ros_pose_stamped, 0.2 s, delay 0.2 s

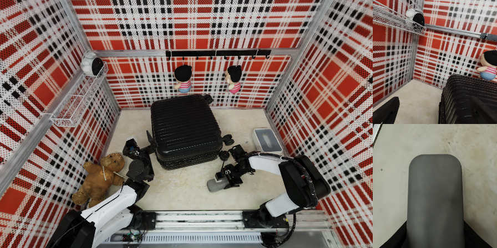R 177 -140 20, -17 50 -85, 95 30 -1, 60. L 298 279 279, 93 33 16, 30 -93 20, 90. Camera -121 55 878, 64 0 -77, -1 -100 -1
right_pose: {position: {x: 0.1765, y: -0.1400, z: 0.0196}, orientation: {x: -0.570, y: -0.774, z: -0.159, w: 0.224}}
right_gripper: {position: 0.0597}
left_pose: {position: {x: 0.2980, y: 0.2794, z: 0.2790}, orientation: {x: -0.625, y: -0.176, z: -0.759, w: 0.050}}
left_gripper: {position: 0.0904}

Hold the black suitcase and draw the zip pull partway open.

right_pose: {position: {x: 0.1537, y: -0.1458, z: 0.0554}, orientation: {x: -0.576, y: -0.770, z: -0.152, w: 0.227}}
right_gripper: {position: 0.0486}
